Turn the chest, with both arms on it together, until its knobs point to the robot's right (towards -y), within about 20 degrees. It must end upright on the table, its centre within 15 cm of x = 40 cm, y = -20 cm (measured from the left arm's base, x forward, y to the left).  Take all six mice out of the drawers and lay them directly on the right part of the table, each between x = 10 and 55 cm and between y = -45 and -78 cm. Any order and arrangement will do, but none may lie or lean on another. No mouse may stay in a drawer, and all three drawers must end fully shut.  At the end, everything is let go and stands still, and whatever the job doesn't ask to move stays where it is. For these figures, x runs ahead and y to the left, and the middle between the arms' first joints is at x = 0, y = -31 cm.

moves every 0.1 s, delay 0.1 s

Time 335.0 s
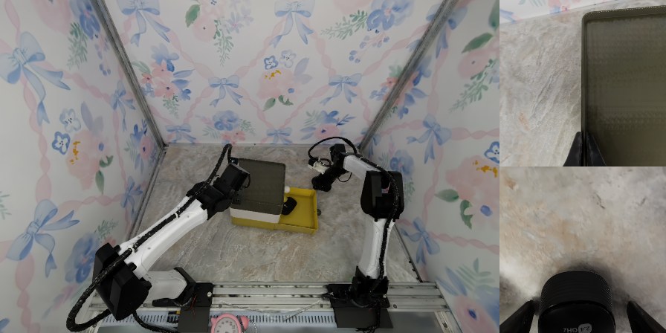C550 R591716402482596522568496573087 L483665358503573568598509485004

R495500494498498503500
R495500494498498503500
R496500494498498503500
R496500494498498503500
R496500494498498503500
R496500495498498503500
R497500497
R498499499
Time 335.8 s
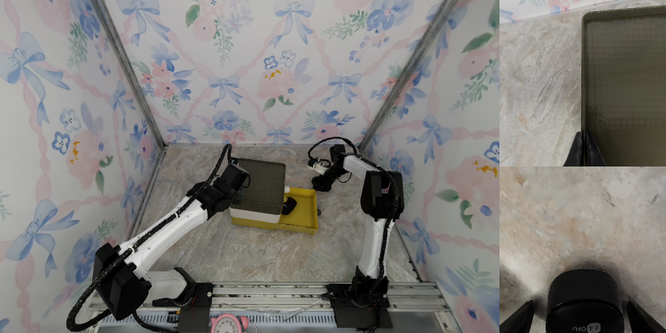C550 R590716400479596519566499575087 L483665358503573568598509485004

hold
hold
hold
R501499502
R501499502
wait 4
R500478502
R500456502
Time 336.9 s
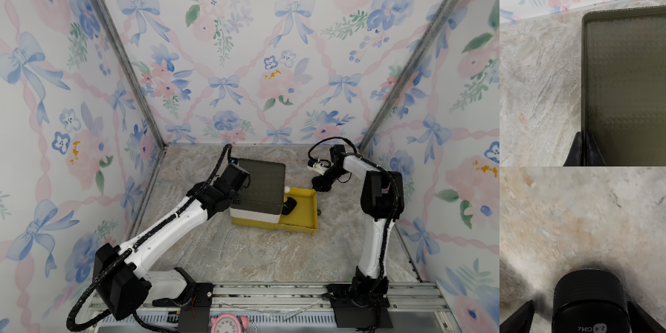C550 R589716400478596518566501575087 L483665358503573568598509485004

R490445493503491502500
R481442481505482505500
R471450466506473508500
R463457461508467510500
R458466458508463511500
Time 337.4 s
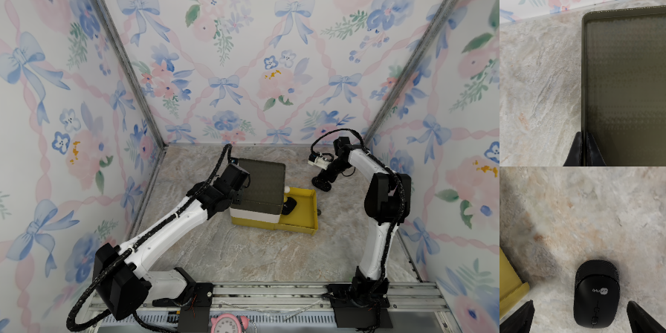C550 R584699395469593518550500587087 L483665358503573568598509485004

R457471458508462511500
R459475458509461512500
R460477455510461512500
R462480453510461513500
R463483451510461513500
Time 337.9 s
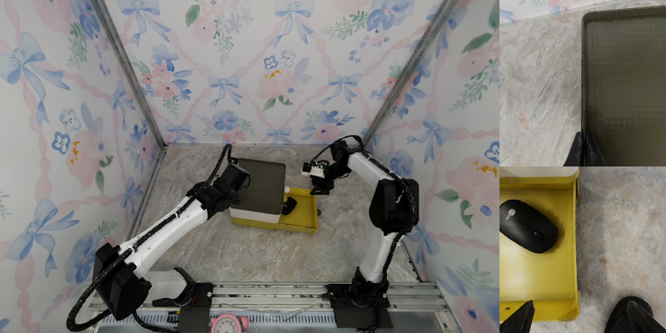C550 R569694381451587507506495600087 L483665358503573568598509485004

R464485451510461513500
R465487450510462513500
R464490455509466512500
R463492461508471511500
R467496475506481508500
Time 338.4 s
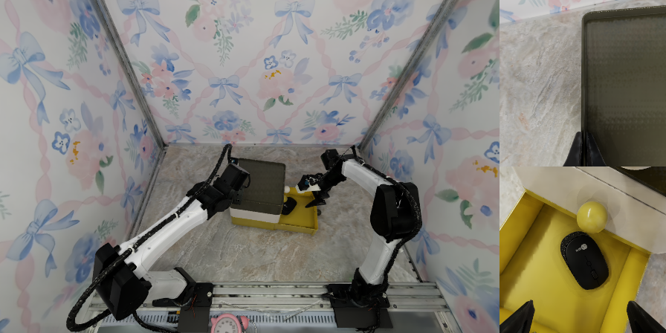C550 R555694365441580490463484592087 L483665358503573568598509485004

R471499486504489506500
R483497494503496504500
R491496497502499503500
R497496496
R498495496
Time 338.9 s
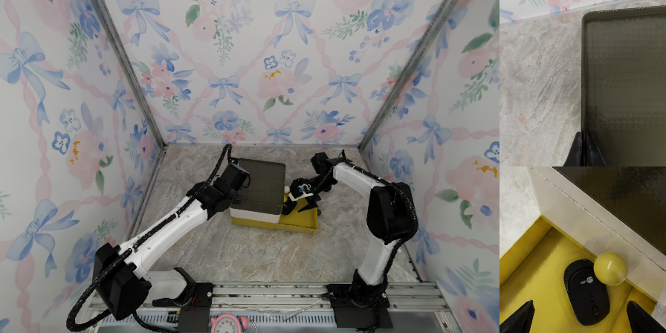C550 R548694363439578487455479587087 L483665358503573568598509485004

R498495495
R499495495
R499495495
R499495497
R499495498
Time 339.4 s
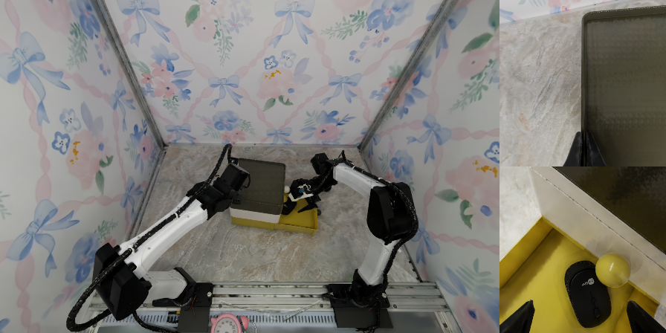C550 R548694362438578487455479587087 L483665358503573568598509485004

R499496498
R500499498
hold
hold
hold
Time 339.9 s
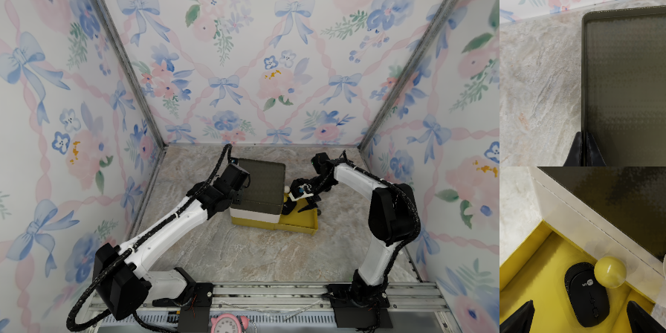C550 R548693362438577487456478587087 L483665358503573568598509485004

hold
R499512502499499500505
R497524504499499501505
R495534507
R494543510
R494543512
R495539513
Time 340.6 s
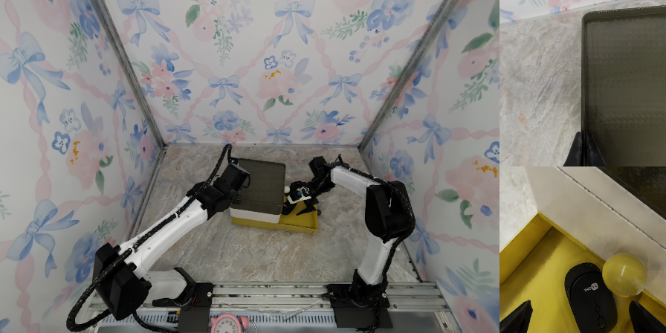C550 R547702363438577485455480587091 L483665358503573568598509485004

R497532509499500501500
R500528505497500500500
R502523498494500498495
R504519494492500496495
R505515492492500496500
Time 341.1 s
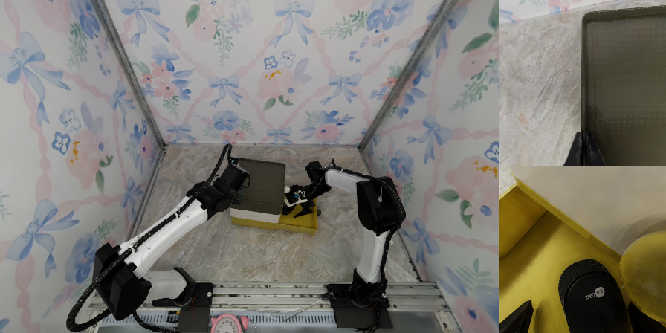C550 R546709363438576483455483588087 L483665358503573568598509485004

R505513492492500496500
R506514491491500494500
R507516490489500493500
R508517489487500491500
R509519487487500490500
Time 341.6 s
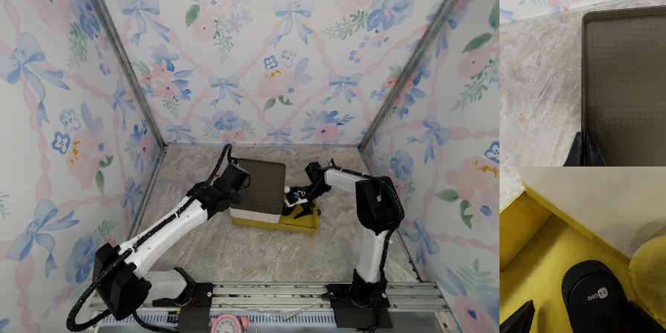C550 R546709362438576480455487588087 L483665358503573568598509485004

R509519487488500491500
R509520487490500491500
R509520489491500492500
R509520490492500492500
R509520490492500492500
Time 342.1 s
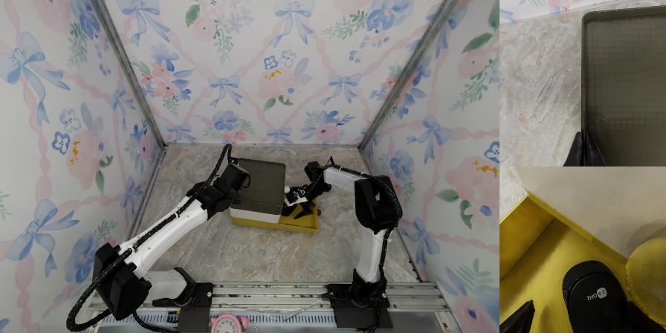C550 R546709361439576477455490589087 L483665358503573568598509485004

R509520490492500492500
R509520490492500492500
R509519490493500493500
R509520490493500493500
R509520490493500493500
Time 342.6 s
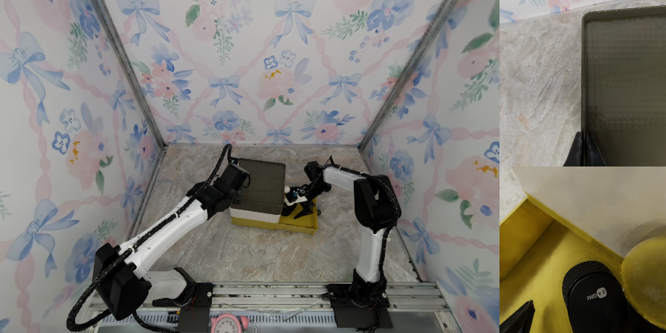C550 R546709361439575476455491589087 L483665358503573568598509485004

R509520490494500492500
R509520490494500492500
R510520490494500492500
R500500500500500500500
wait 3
R501502507506498501500
R500503512510497502500
R500503516514496503500
R500503518515496503500
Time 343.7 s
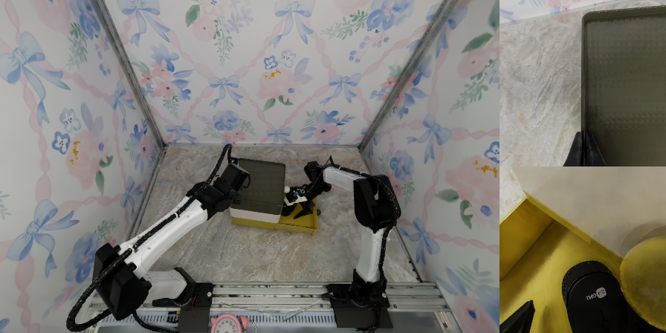C550 R546709362438575477454489588087 L483665358503573568598509485004

R500504515511497502500
R500505511508498501500
R500506508505499501500
R500506507504499501500
R500505504502499501500
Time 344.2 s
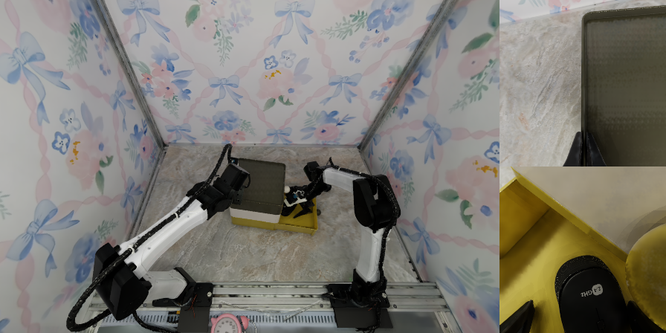C550 R546711363439577479453486587087 L483665358503573568598509485004

R500502502500499500500
R500500503
R500500503
R499499505503499501500
R499499505503499501500
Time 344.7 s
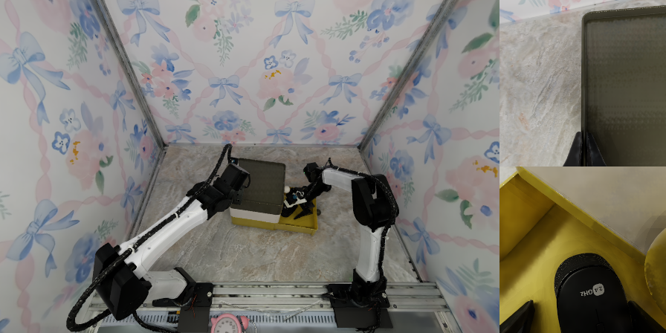C550 R547712362440577477453489587087 L483665358503573568598509485004

R498499506503499502500
R498499506503499502500
R498499506503499502500
R499499506503499502500
R499499506503499502500
R499499505503499501500
R498499505503499501500
R499499505503500501500
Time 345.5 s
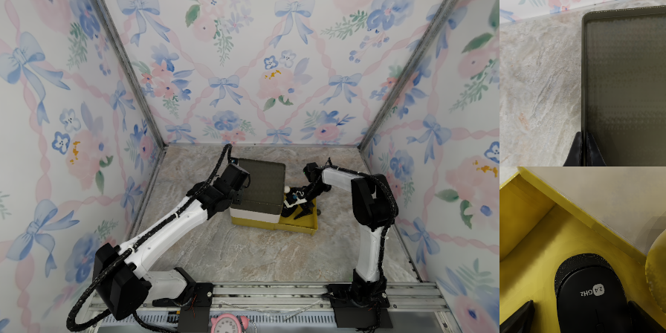C550 R547712363440577477452489587087 L483665358503573568598509485004

R499499505503500501500
R499500504
R499500503
R499500503
R500500502
hold
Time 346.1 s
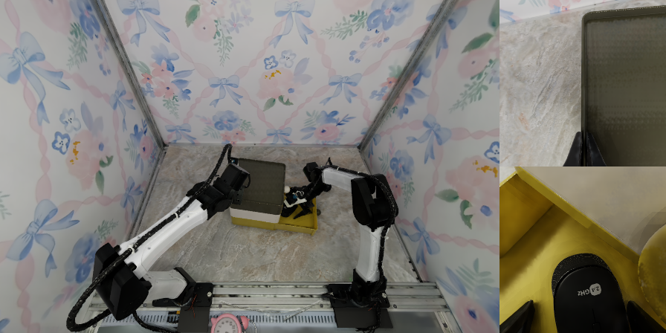C550 R546712363439576478452487587087 L483665358503573568598509485004

hold
hold
R501500501501500500495
R501500500500500500495
R501500500500500499491
R501500498500500499491
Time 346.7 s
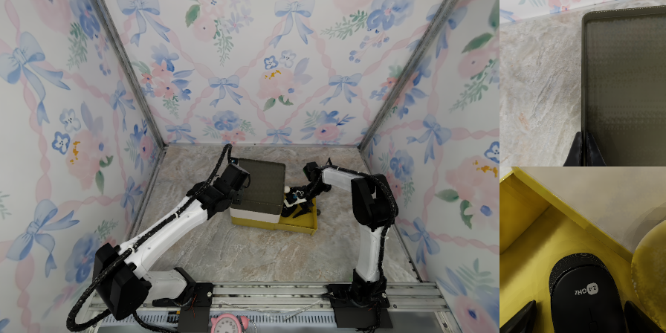C550 R546712364439576479452486586079 L483665358503573568598509485004

R501500498499500499491
R501500498499500499491
R501500498499500499491
R501500497499500499491
R501500497499500500491
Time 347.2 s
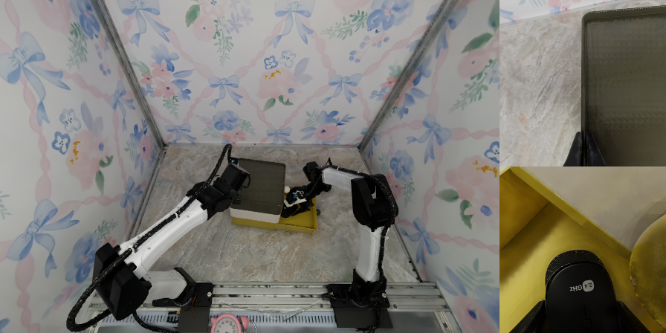C550 R546712364440577479452485586063 L483665358503573568598509485004

R501499498499500500491
R501499498499500500495
R500499498499500500495
R506487491499500500495
R513474484499500500506
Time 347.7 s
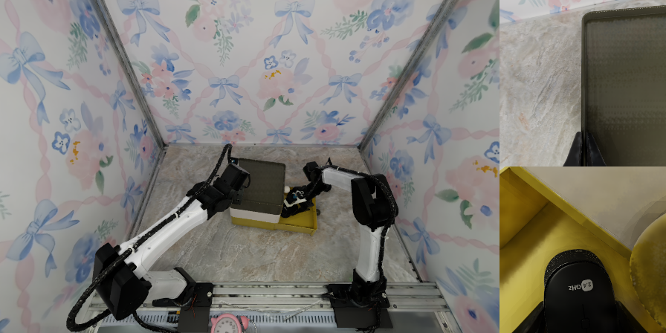C550 R546712364440577479452485586062 L483665358503573568598509485004

R516451480
R516428481
R530431497499510502500
R544444512498519502500
R560468524496529502500
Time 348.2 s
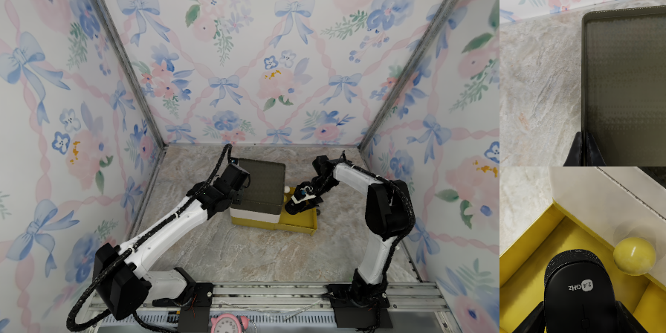C550 R556695363439578486457482589062 L483665358503573568598509485004

R565483530495534502500
R563491534496536503500
R561494538499536503500
R560500542500537503500
R561505544500537503500
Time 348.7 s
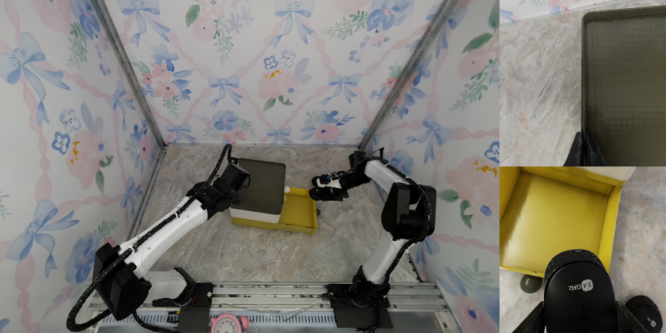C550 R585694376440579513502485599062 L483665358503573568598509485004

R562511545499538503500
R564515547499538504500
R564516548500538503500
R565514551502538503500
R552521545503531502500
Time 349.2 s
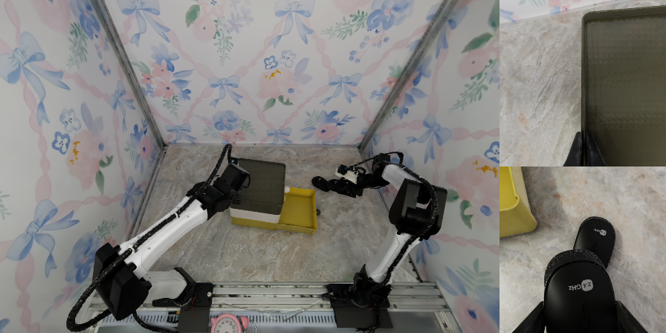C550 R611703390452579537547488587062 L483665358503573568598509485004

R539528537504523502500
R521528525504514502500
R510525517504508502500
R504518510503505502500
R503513509503503501500
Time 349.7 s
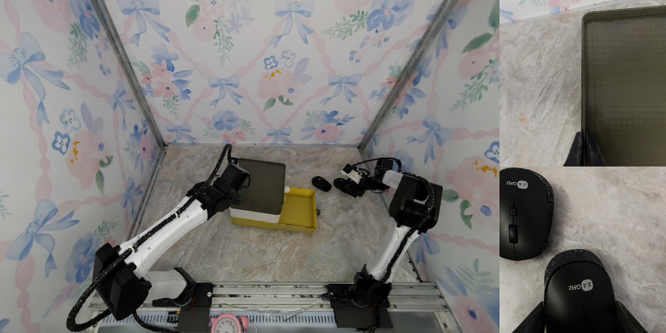C550 R620714397460579546563487577062 L483665358503573568598509485004

R502509508503502501500
R501510505
R500504502500501502526
R500498501499501503526
R498499498498501503515
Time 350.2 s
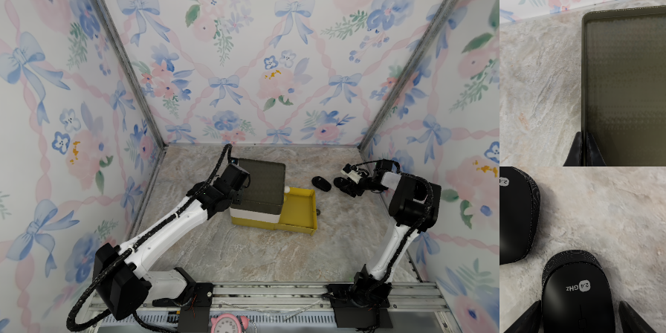C550 R622714400461577551563482575087 L483665358503573568598509485004

R497501496496501503500
R497501497497501503500
R497501497497501503500
R497501497497501503500
R497501497497501503500
R498501498498501502500
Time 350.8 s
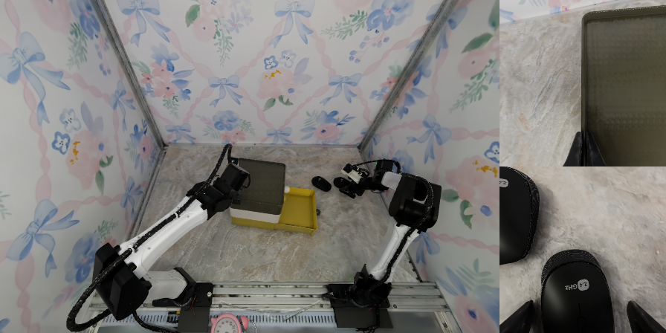C550 R621714399461577550564484575087 L483665358503573568598509485004

hold
hold
hold
hold
R500499502
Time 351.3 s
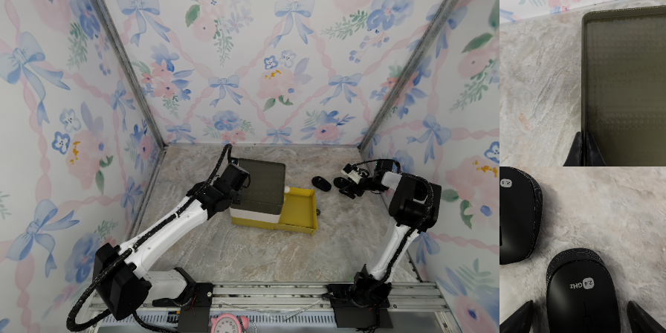C550 R621714398460578549565486575087 L483665358503573568598509485004

R500499502
R500499502
hold
R501499502
R501499502
R500479502
R500458502
R488451484501498503495
R475450466502497505495
R460462445502496508494
R451477435502495511494
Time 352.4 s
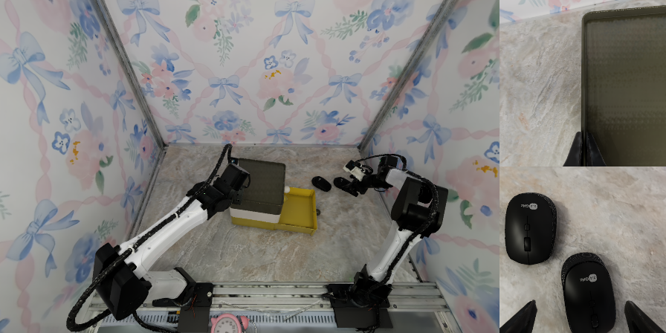C550 R617703391458577548565488575081 L483665358503573568598509485004

R447490434502495512494
R446493438503494512494
R446497445506495512494
R447500450507495511494
R451505461508495510494
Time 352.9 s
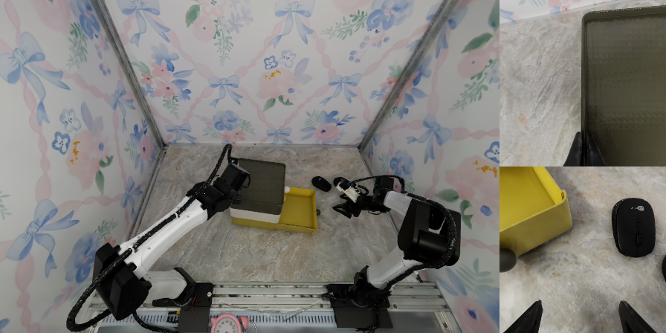C550 R596706363445572543561500579070 L483665358503573568598509485004

R456506471508495509494
R461504490510494510494
R462502502511493510494
R456496512513490513494
R449495514512488516500
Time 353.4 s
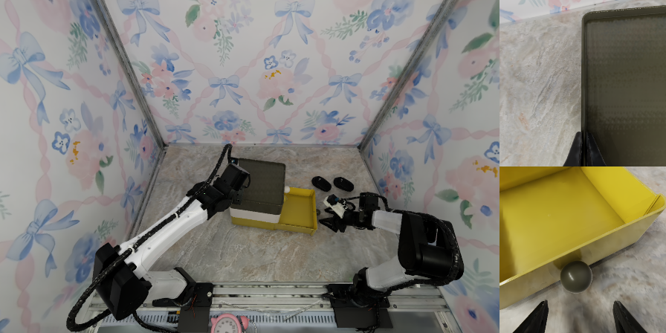C550 R579711356434563541554502584059 L483665358503573568598509485004

R442493513512486519500
R437489514513485521500
R434486513513484522495
R434483513514483523495
R439480513514485522494
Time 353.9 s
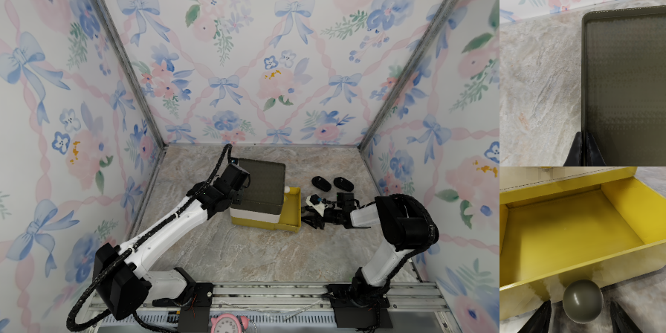C550 R556715359416545530537506593053 L483665358503573568598509485004

R444476516515486521500
R454476513512489515500
R461478511510492511500
R470481507507494507500
R475484505506496505500
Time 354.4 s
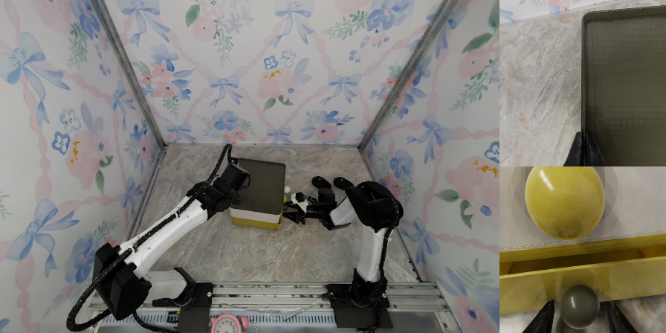C550 R538712364406528521523503597050 L483665358503573568598509485004

R483487504505497503500
R488489503504498502500
R499489501505498502500
R510489498505498502500
R517476496505498498500
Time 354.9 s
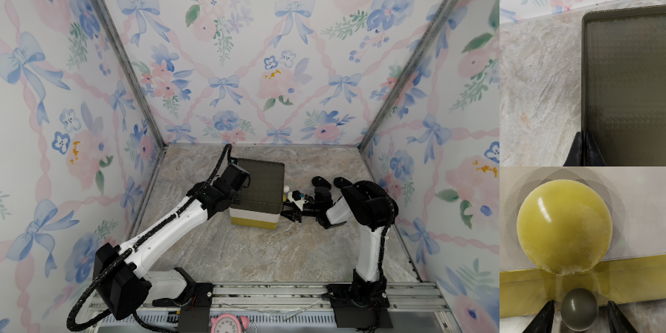C550 R536712364406527520521503598050 L483665358502573568599510486004

R523463494503497495500
R517450494503497492500
R508449492502495491500
R502465491498496492500
R502480489495497492500
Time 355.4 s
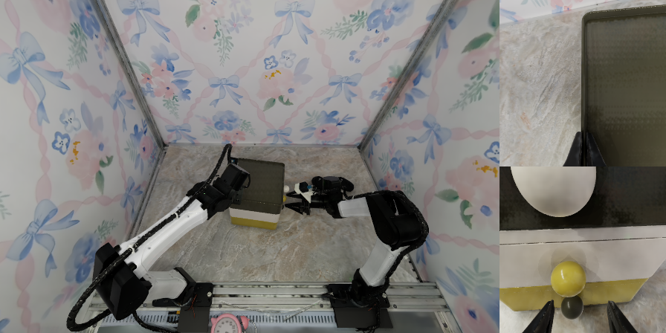C550 R541693367407532520520496598050 L483665358502573568599510486004

R502495488495498494500
R501498491497499495500
R500497494
R499493497503500498500
R499490500505500499500
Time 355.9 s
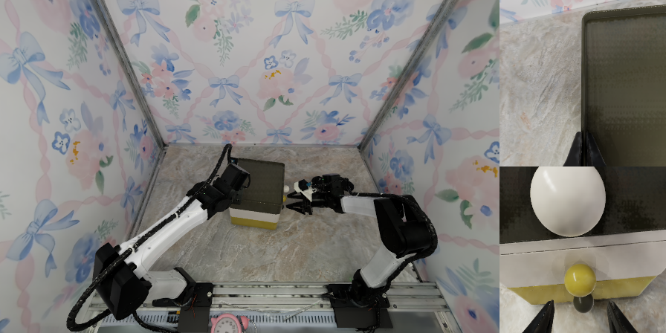C550 R542695363409538515519505598050 L483665358502573568599510486004

R499489501506500500500
R500490501506499500500
R500494500504499500500
hold
hold
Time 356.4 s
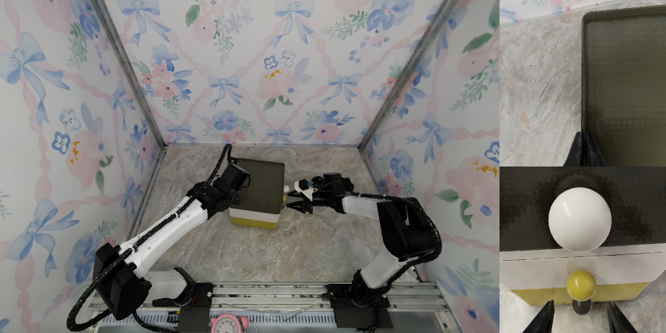C550 R542692363409538517518499598050 L483665358502573568599510486004

hold
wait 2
R490499502499500500495 L501501500
R479499505500500500495 L500501500500500500496
R477498507500500500494
R481498510500501501494
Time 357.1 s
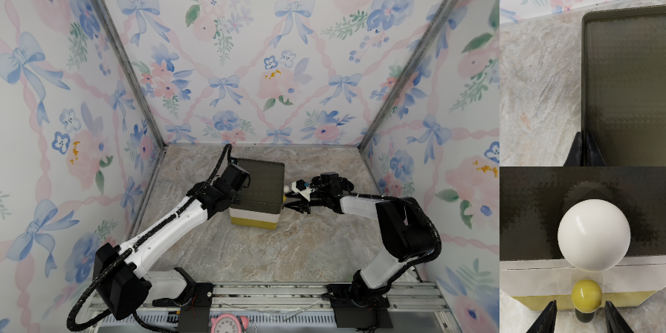C550 R537691363409538515515498599044 L483665358502573568599510486004

R490502511
R493506508497502500500
R495506507498501500494
R495506506499501500495
R495506506499501500494
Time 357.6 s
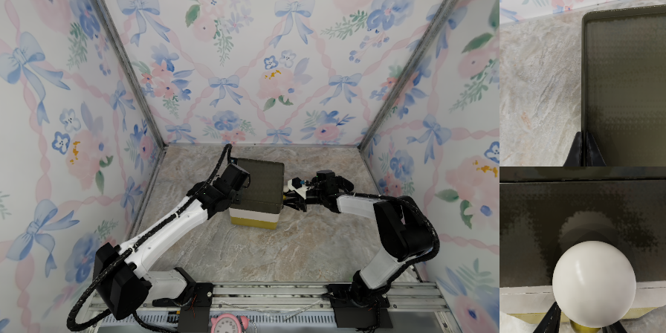C550 R535690364409538516517499599035 L483665358501573568599511487004

R495505504499500500494
R495505504499500500494
R495505502499500501494
R496504501499500501494 L502501500
R496504501499500501495 L502501500
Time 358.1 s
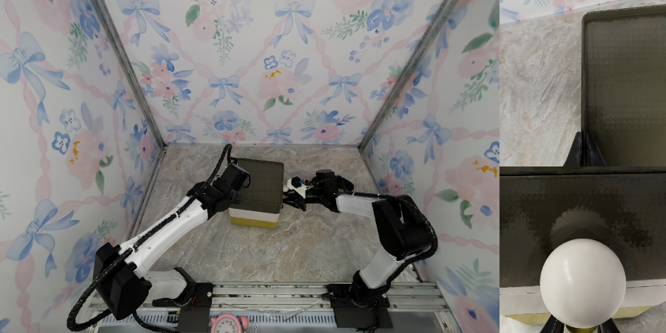C550 R535691366409537517518498598029 L482665358500573568599511488005

R497504500499500500495 L503501500
R514504497498501497507 L503501500
R531504494498502495500 L504501500
R551505491497503492500 L504501499
R567505487496504491500 L504501499
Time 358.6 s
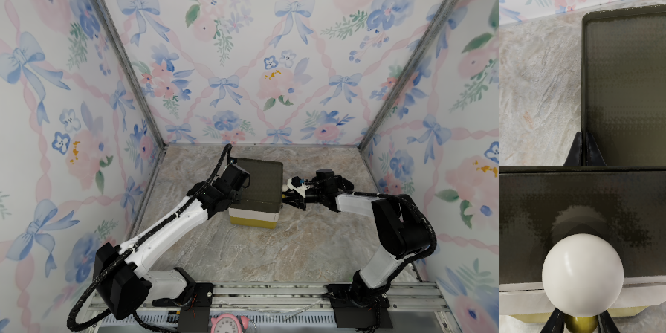C550 R538691365409538516517498599029 L482665359500573568599512488005

R575506485496505489500 L504501500
R576505484496505488500 L503500500
R574505484496505488500 L503501500
R572505484496505487500 L502501499
R560505485497504488500 L502501499
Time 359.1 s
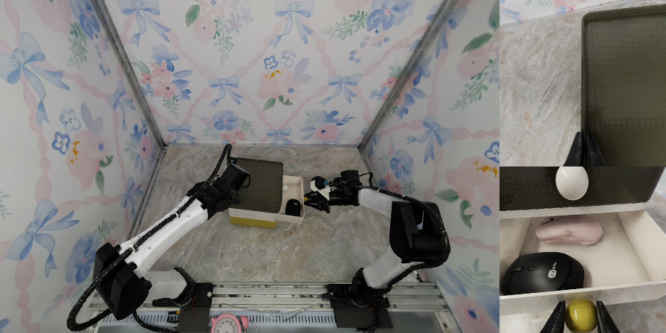C550 R563691362413546519522500598029 L482665359500573568599512488005

R549504486497503489500 L502501499
R531504489498502492500 L502501499
R520504490498501494500 L502501499
R512504491498500496500 L502501499
R510504492498500497500 L502501499
